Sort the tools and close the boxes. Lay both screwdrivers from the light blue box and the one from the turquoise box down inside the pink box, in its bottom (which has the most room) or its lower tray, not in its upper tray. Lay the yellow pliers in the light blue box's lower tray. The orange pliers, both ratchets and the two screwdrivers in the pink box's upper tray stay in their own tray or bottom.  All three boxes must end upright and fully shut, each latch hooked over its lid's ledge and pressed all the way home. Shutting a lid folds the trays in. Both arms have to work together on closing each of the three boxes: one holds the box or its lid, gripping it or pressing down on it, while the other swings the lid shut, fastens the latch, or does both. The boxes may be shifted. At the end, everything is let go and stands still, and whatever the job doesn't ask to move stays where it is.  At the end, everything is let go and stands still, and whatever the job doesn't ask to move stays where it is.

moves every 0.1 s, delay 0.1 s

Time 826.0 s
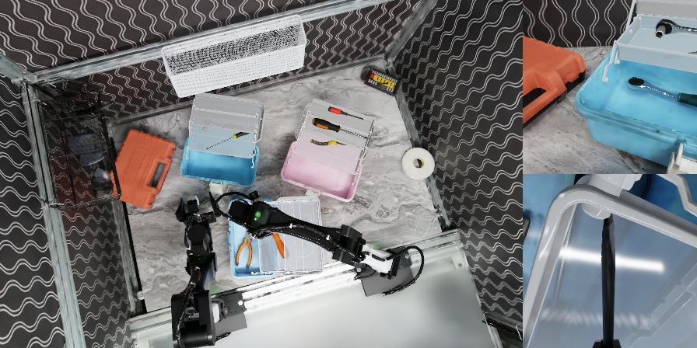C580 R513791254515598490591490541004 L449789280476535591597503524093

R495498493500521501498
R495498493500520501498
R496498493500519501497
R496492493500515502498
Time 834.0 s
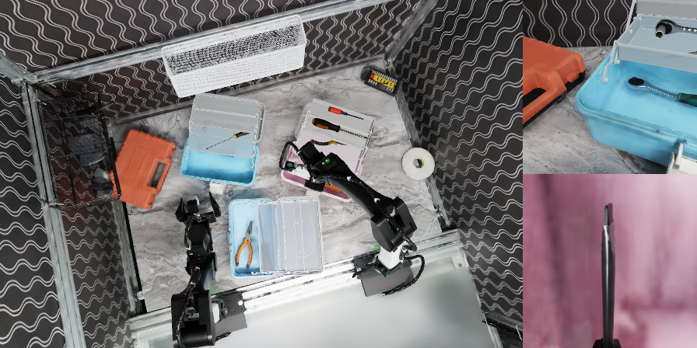C580 R552803298497600501534500594004 L449789280476535591597503524093

R504505500
R502502501
hold
hold
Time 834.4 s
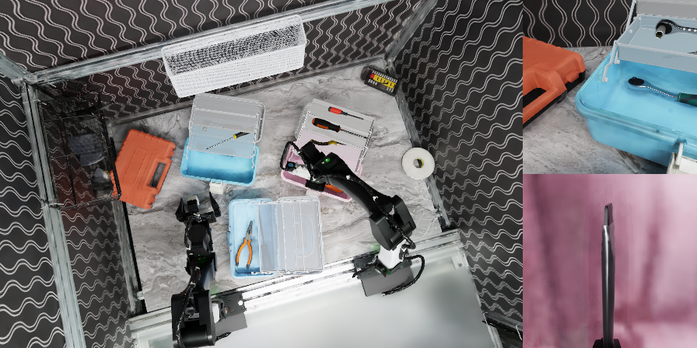C580 R553805298498600500534501594004 L449789280476535591597503524093

hold
hold
R501500500500500500520 L500494506501501501460
R501500500500500500520 L500489513502502502460
R500493501500500500515 L500480525502504504460
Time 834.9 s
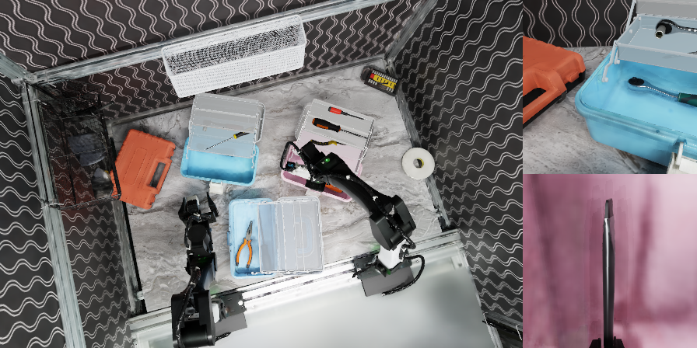C580 R553805298498600500533501594014 L449789281476534591597503524065

R499487503 L501473534503505506461
R498484503501500501500 L502477533501506506469
R498476504 L504485533497508508488
R498471503 L507491535492511509500
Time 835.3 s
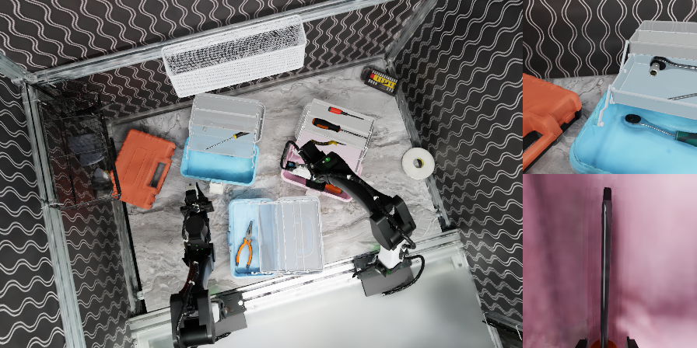C580 R553804298498600499533501594022 L448779291478528594598506521016

R499464503 L509492540490513510500
R499458501 L511492542489515511500
R501455498501499501500 L512496540487516512500
R502457496 L511502532487515511500
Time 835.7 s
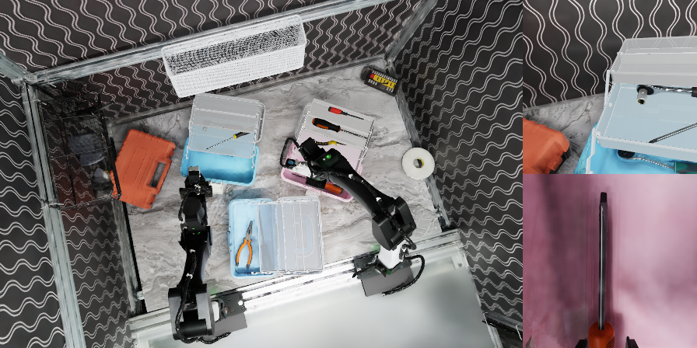C580 R553798299498600499533501594022 L450773304485530594598516510016

R496454503505498501500 L513504528486515511500
R490452509509497500500 L514504526486516511500
R486452513511497501500 L513503525486515510500
R490457521514497497500 L514504522486516509500
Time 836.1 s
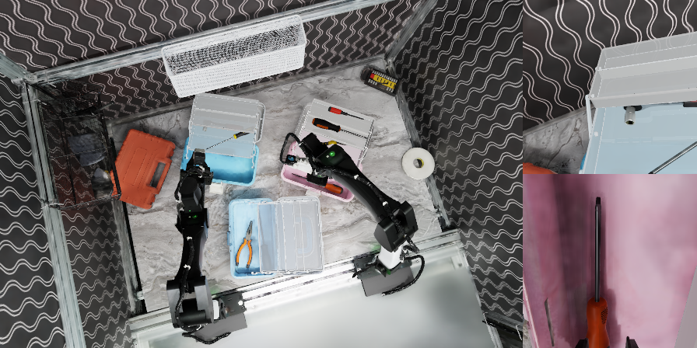C580 R551787301497600503533498595022 L452770315494537593596527496016

R494464526514498493500 L515507520485517509500
R499472527514499492500 L515510516486516508500
R504483532513500488500 L517511515485519509500
R509491533513501484500 L519511514483521509500
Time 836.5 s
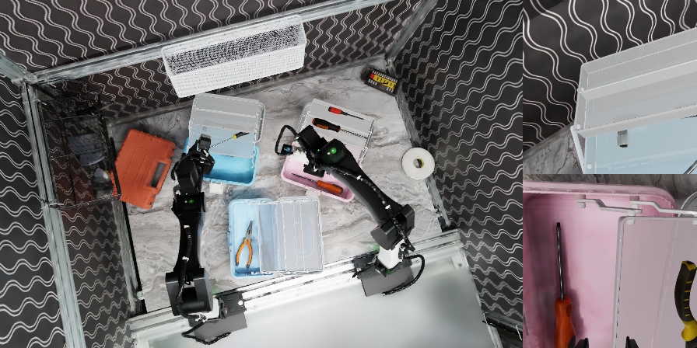C580 R549775311501598520531481593022 L455768324503547588591535478016

R509495534512501483500 L522509513483523509500
R511498530511502484500 L524509510482525509500
R510498521508501487500 L526510502482527508500
R509497516507501490500 L527511498481528507500
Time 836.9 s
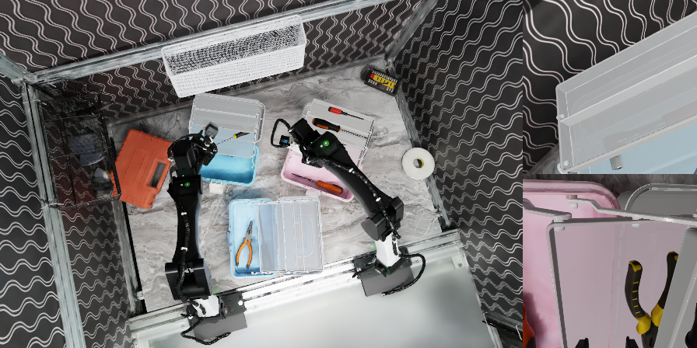C580 R551776321516594529528467590022 L459766331515557581581540456016

R505495510505501494500 L527511492481528505500
R503494506504500496500 L527510488481529504500
R500494503503500498500 L526520481480527502500
R499495502 L524529476478525500500
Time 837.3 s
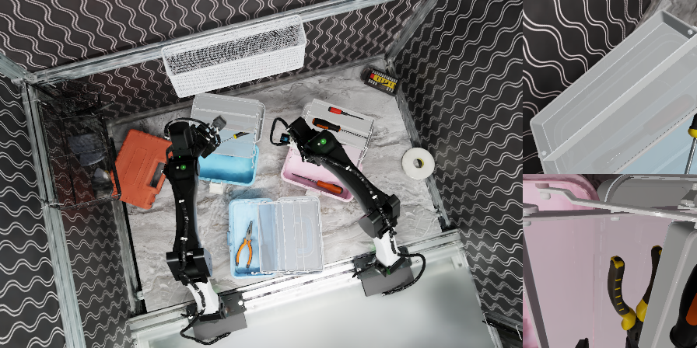C580 R552776323520593532527464589022 L463764334527566570567539437016

R499495502 L520538473478519498500
R499495502 L516538476481514497500
R499496502 L512533477484510497500
R499498501 L510523483488507497500
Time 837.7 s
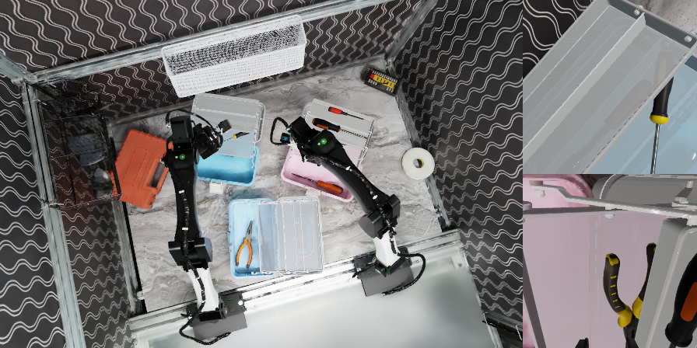C580 R552775323521592533527462589022 L466772330536576554555529422016

L509515488492506497500
L508511491494505497500
L508511492494504497500
L508512493494504497500
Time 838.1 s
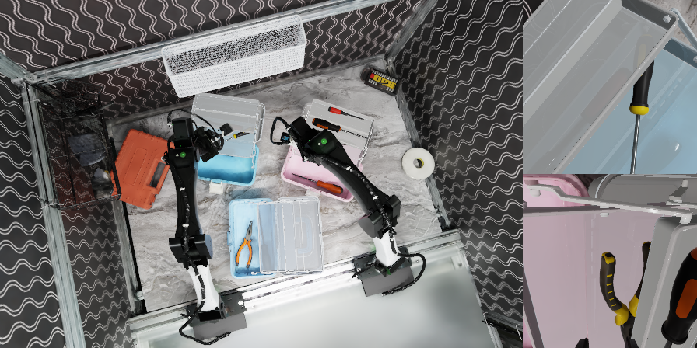C580 R552775323521592533527462588022 L467776328538579548553524419016

L508513492494504497500
L508513492494504497500
L508510492494503496500
L508508493495503496500
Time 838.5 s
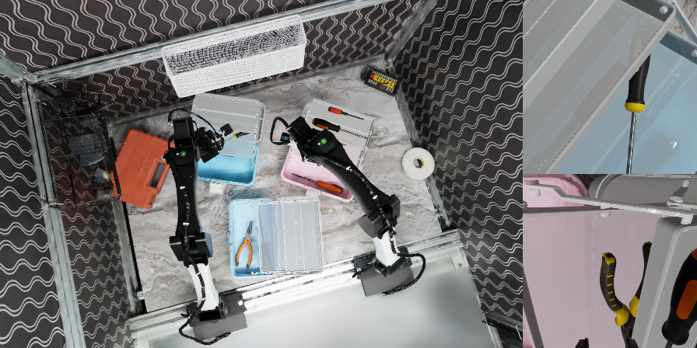C580 R552775323521592533527462588022 L467778328538580546552523417016

L508506494496503496500
L507505494496503497500
L507504494497503497500
L507504494497503497500
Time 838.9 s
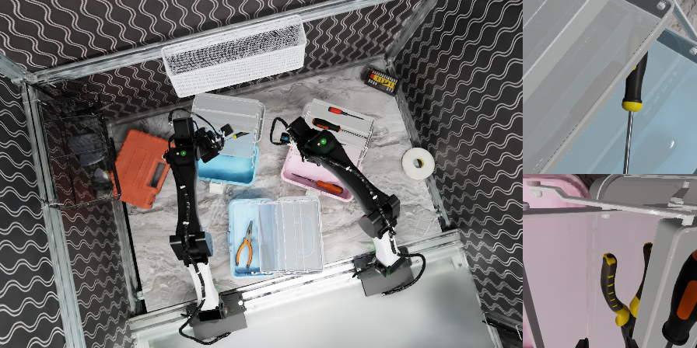C580 R552775323521592533527462589022 L467779328539581545551521417016

L506505495497502497500
L505504496497501498500
L503504498
hold
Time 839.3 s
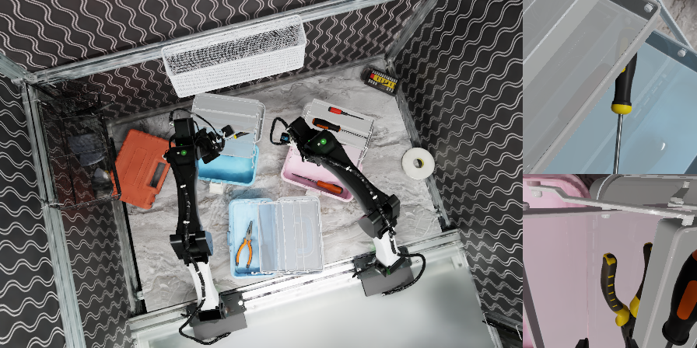C580 R552775323521592533527462589022 L469780326542581541550517415016

L500498500
L499497501
L499497501
L499497501
L499497501
L499497501
L499497501
L499497501
L499497501
L499498501
L499498501
hold
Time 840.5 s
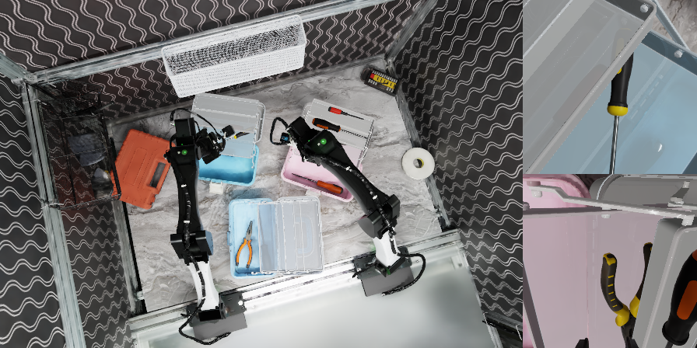C580 R552775323521592533527462589022 L469780326542581541550517415016

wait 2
R501508501498499500500 L503503502501502501500
R501516502497499501500 L506507505502503502500
R504525505497499501500 L510513508502503502500
R506532507497499500500 L512519510502503502500
R507530508 L510523510
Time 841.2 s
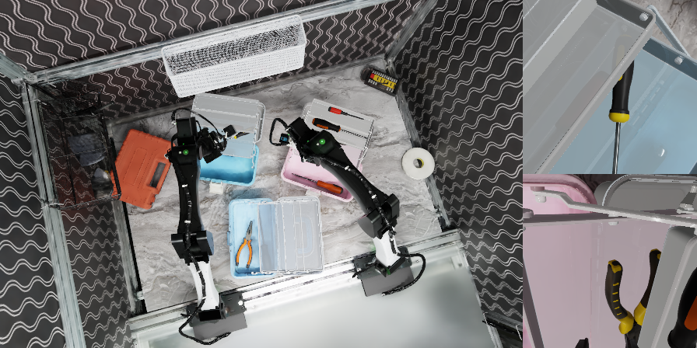C580 R552779323521592532526463589022 L471780327542580543549520415016

R506521509 L506524507
R506517509 L502526506
R506515508 L502525505497499502500
R508516507500500500500 L502525505497499502500
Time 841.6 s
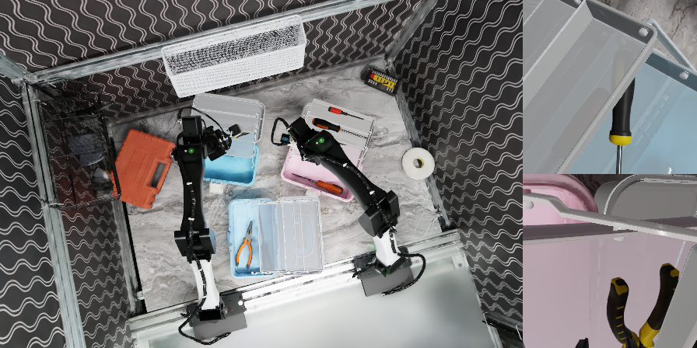C580 R553784325520592532526463589022 L474782330543579543547522414016

R509516506 L503524504497499502500
R508514504 L502519504
R507511505 L501515505
R506511505 L500516505
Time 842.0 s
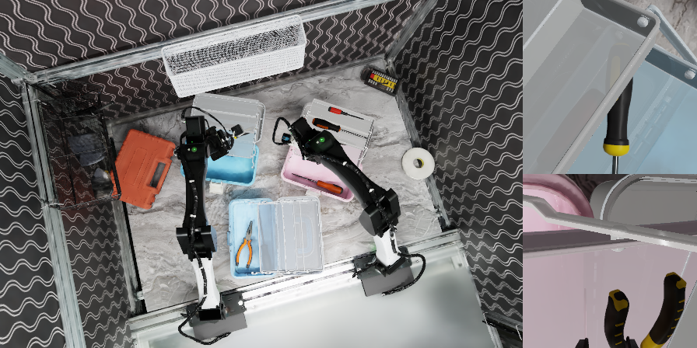C580 R554787327520592533526463589022 L475786331542580542546521414016

R507513504 L501518504
R507513502 L500516503
R507511501 L500514503
R507509500 L499512502
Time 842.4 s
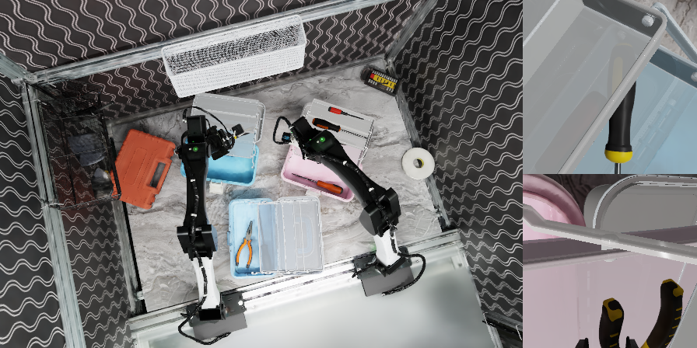C580 R554788328520592534526462589022 L475787331542580542546521414016

R507508500 L499512502
R507508500 L499512501
R507508500 L499512501
R506506500 L499511501
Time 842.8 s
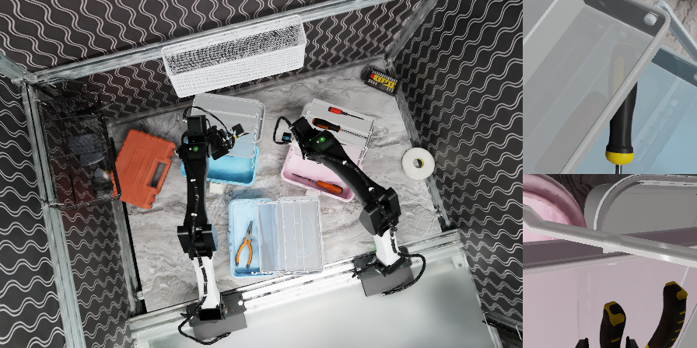C580 R555789328520592533526462589022 L475788332542580542547521414016

R503504499 L499508500
R500502499 L500504500
L500501500
hold
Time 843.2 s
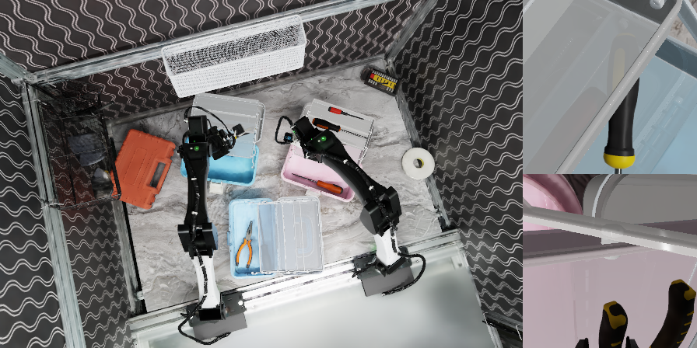C580 R556790328521592532526463589022 L475790332541581542547520414016

hold
R499500499498500501500 L500501500500501500484
R499500498496500502500 L501501500500501500484
R498500496493500505500
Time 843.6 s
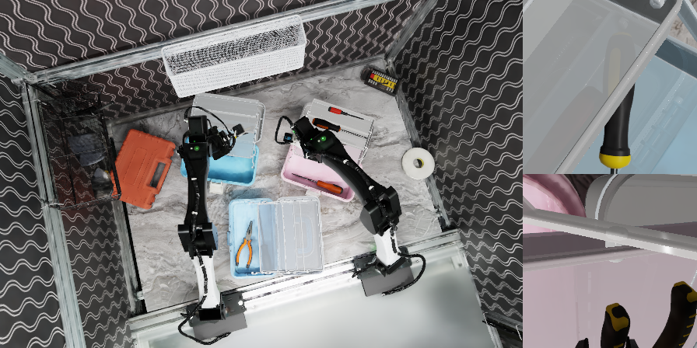C580 R556791328520593532526464590022 L475791332541581541547520414004

R498500494490499507500
R498501492488499509500 L498497500501502501500
R497501490486498510500 L496495499502503503500
R497501488485498510500 L492491496503505507498
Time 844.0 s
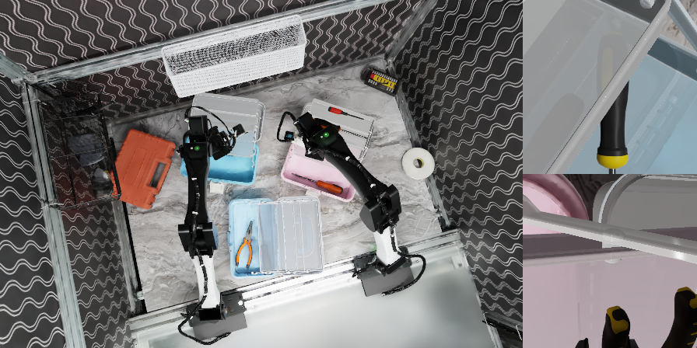C580 R555791328514596525528472592022 L475791332541581541546520414003

R496501486484498510500 L490488493504507510498
R496501484484497509500 L487486488502508512498
R495501483484497509500 L485484484501508514498
R496500484487497507500 L483480479499508514498
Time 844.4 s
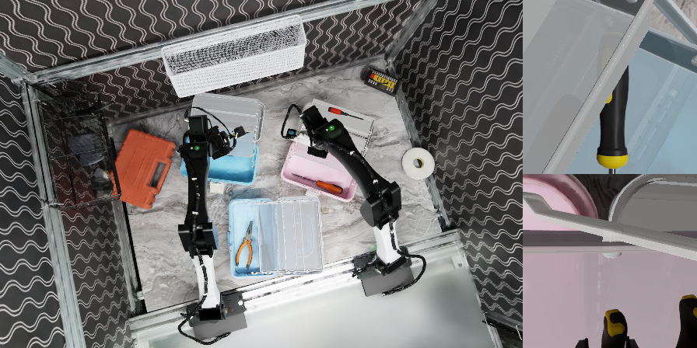C580 R555792327505599514529485595022 L474790332539582542539526412003

R497500486489498506500 L482478473497507514498
R498499487492499503500 L484470467495505513498
R498499490494499502500 L487462462494503512498
R499499492495499501478 L492454464495500508498
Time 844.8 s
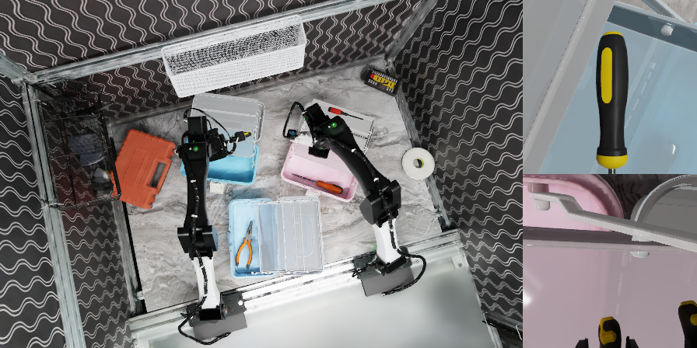C580 R554792325500600506528494596022 L471787326531588536530527409003

R500499493496499501478 L498447469497497505498
R500499493496500500489 L502449478500496502498
R500499495498500500490 L503453483501495500498
R499496493498500500490 L504464486501497499498
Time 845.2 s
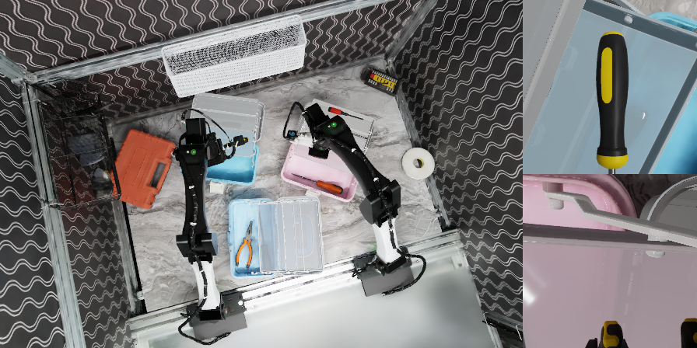C580 R554792324499600503527497596011 L470778321526591534531525408003

R497492492498500501490 L503471489
R495487487497500501490 L501476490
R494482483496500501490 L501476492
R493476484 L501476493503499500498
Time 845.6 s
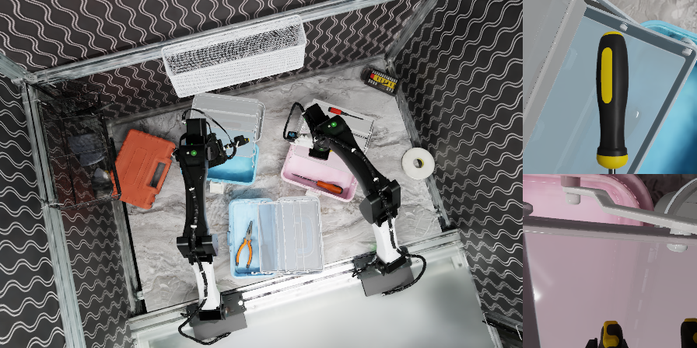C580 R554791321499600499527502596011 L470778319526591532532523408003

R491473486500500502490 L501476494503499500498
R493477489 L501478494
R495474491 L501486496
R497472493504501501490 L501496498
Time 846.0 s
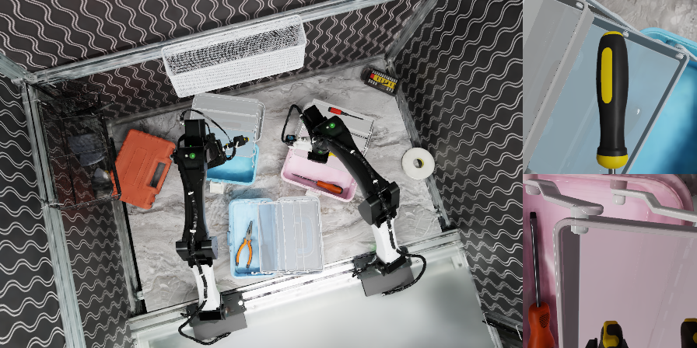C580 R552789317499600494526506596011 L470770318525590536533527409003

R497469494504501501490 L501504499
R496468495505501501490 L500505500
R496469495505500501490 L500505501
R498474495505500501490 L500505501
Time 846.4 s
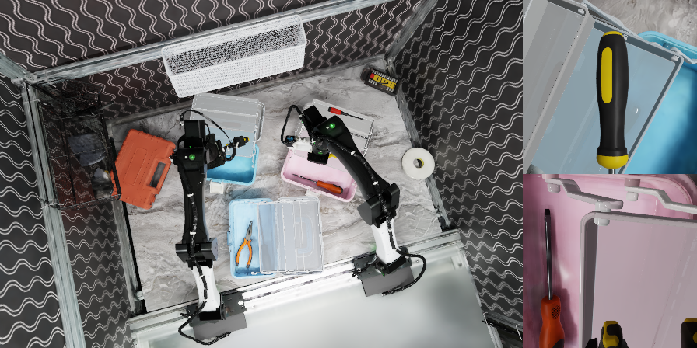C580 R552786316499600494527506596011 L471770317525590535533526409003

R499475495505501501490 L500505501
R499474496505501501490 L500505501
R499472495506501501490 L500505501
R498472496506501501490 L500505501
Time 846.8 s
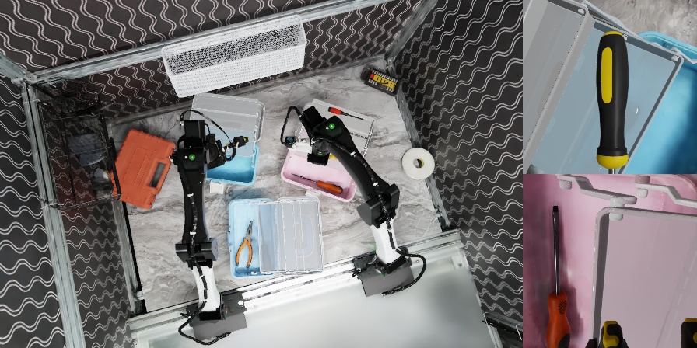C580 R552784314500600492527507596012 L471770317525590535533526409003

R498474498506500502490 L500504501
R498474500507500502490 L500504501
R499475501507501502490 L500503501
R499476501507501502490 L500503501
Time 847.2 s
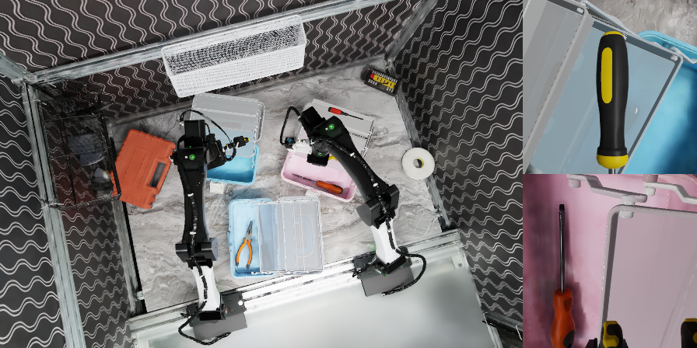C580 R552784313501600492527508596012 L471771317525590535533526409003

R499476501507501502490 L500503501
R499478501507500502490 L500503501
R499483501505500501490 L500503501
R500493502 L500503500
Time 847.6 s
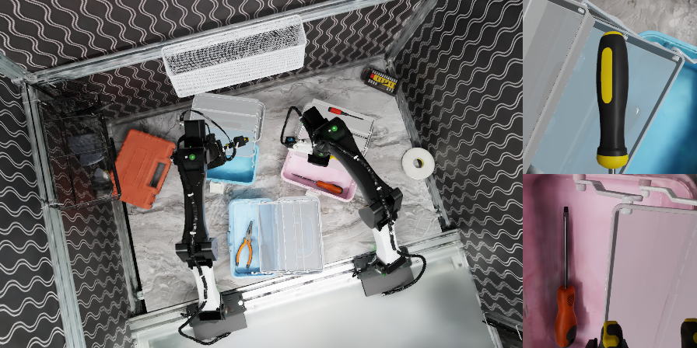C580 R551778313498600496527505596012 L471770318525590535533526409003

R501502502 L500503500
R502507501 L500502500
R501507500
R501507500
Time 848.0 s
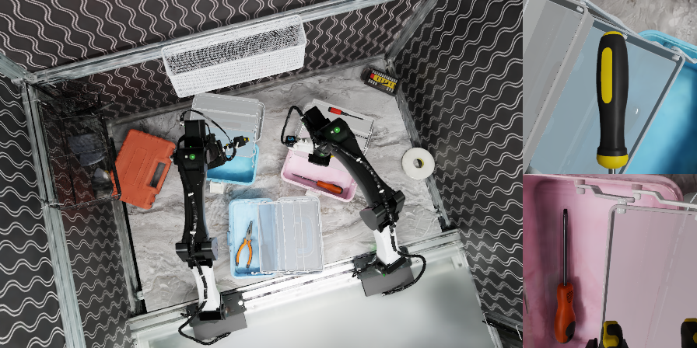C580 R551776313497600499527502596012 L470771318525590535533526409003

R501507500
R501507500
R500506500
R500506500
R500506500
R500505500
R500505500
R500503500
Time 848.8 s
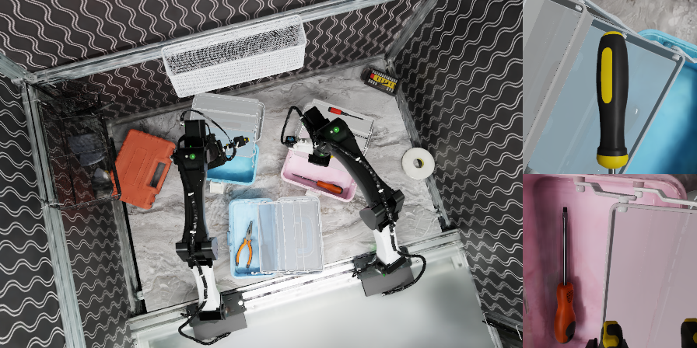C580 R551777313498600497527503596012 L470771318525590535533526409003

hold
hold
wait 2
R497496499501503501490
R494493497502506501490
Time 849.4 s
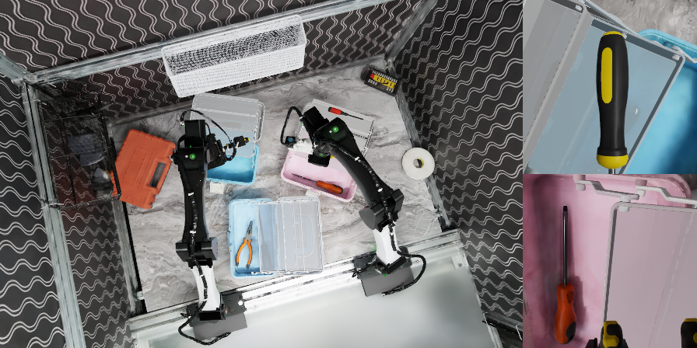C580 R551778313499600497527503596012 L470771318525590535533526409003

R489488493503512501490
R484483489504516502490
R480477485506521503490
R479472484507525503490
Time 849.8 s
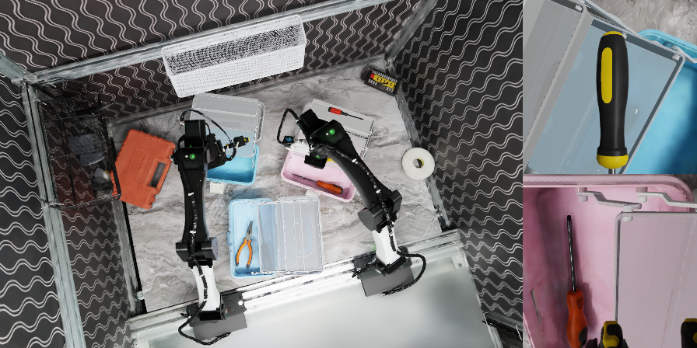C580 R548778311499600497537503593012 L470771318525590535533526409003

R480468484508529504490
R482465484508530505490
R483463484508531505490
R483463483509532506490
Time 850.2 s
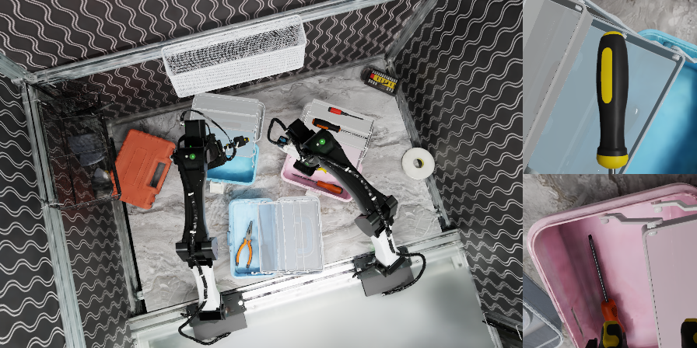C580 R541775305499600501558500581012 L470771318525590535533525409003

R482464481508532506490
R481465479508532507490
R480467476506532508490
R479468475506532508490
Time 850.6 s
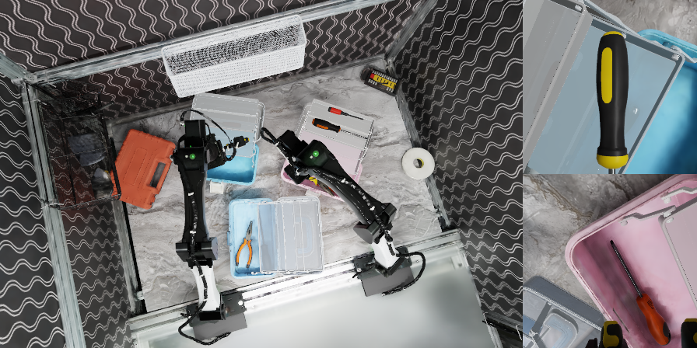C580 R534770299498600505578499562012 L470771318525590535533525409003

R477470471505531508490
R476472468504531509490
R483474476504524508490
R483476476503522508490
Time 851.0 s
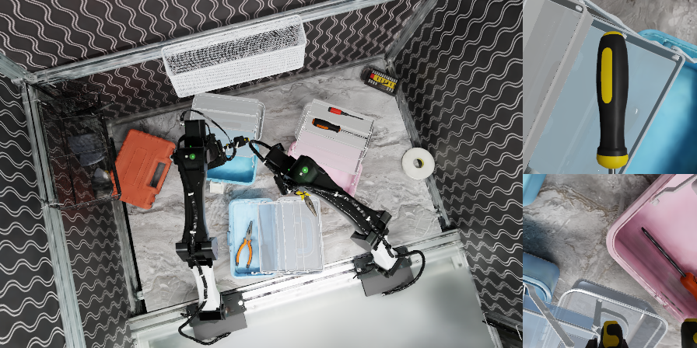C580 R526768289496600507592501540012 L471771318525590535533526409003

R482479474502521508490
R478482469501521508490
R474485464500518508490
R473488463500517508490
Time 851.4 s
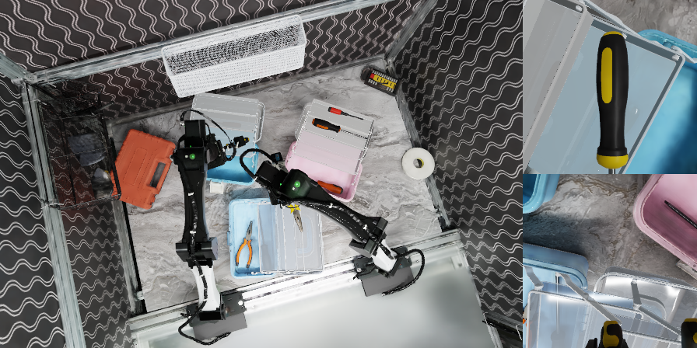C580 R520767280495600507597503522012 L470771318525590535533526409003

R473490465499516508490
R480491476499513507490
R481497475498512505490
R480503473498511504490
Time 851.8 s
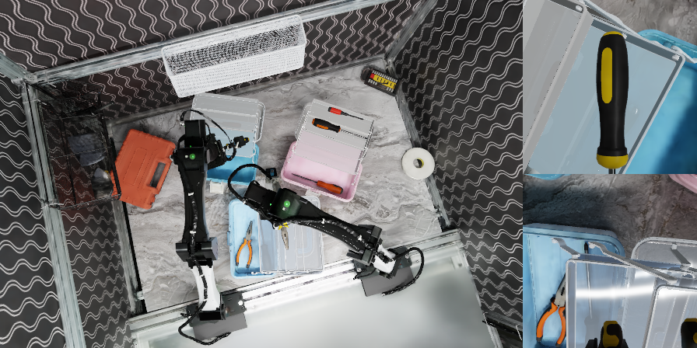C580 R513767268493599507599507511012 L470771318525590535533526409003

R481505476498509503490
R481511478498507503490
R483516485498506503490
R485521493499505505490
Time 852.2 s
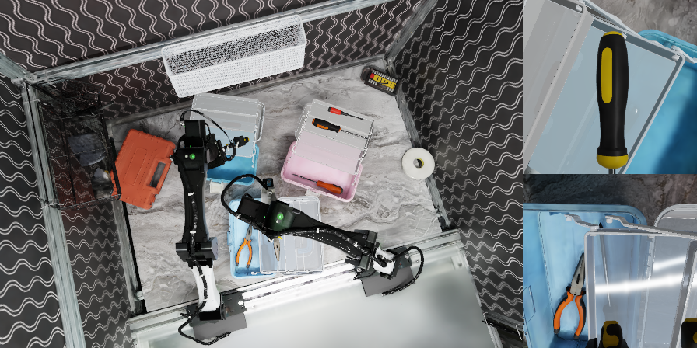C580 R508769261492599506600508504012 L470771318525590535533526409003

R485521498500503507490
R487519500501501507490
R488511501502501508490
R491505502502501508490
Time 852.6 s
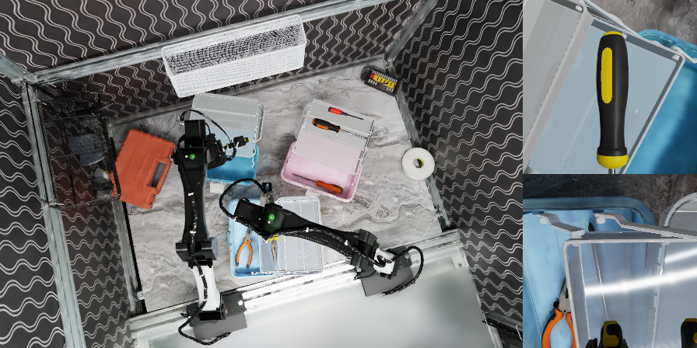C580 R508782259495600504600504500012 L470771318525590535533526409003

R495502501502501506490
R495494501502500507490
R496491502502501506490
R497490502502501506490
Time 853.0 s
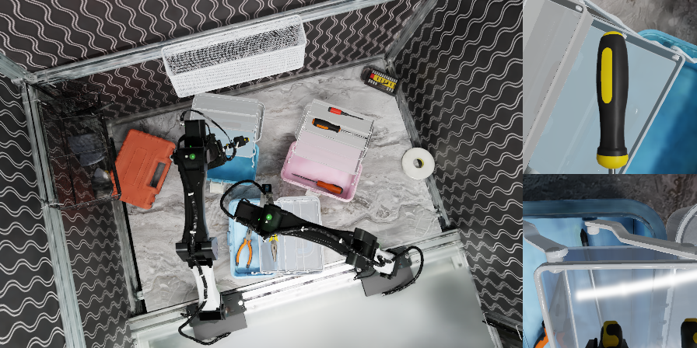C580 R508789259497600504600503500012 L470771318525590535533526409003

R498491502502501505490
R499491501502501504490
R499489502502501504490
R500492502502501503490
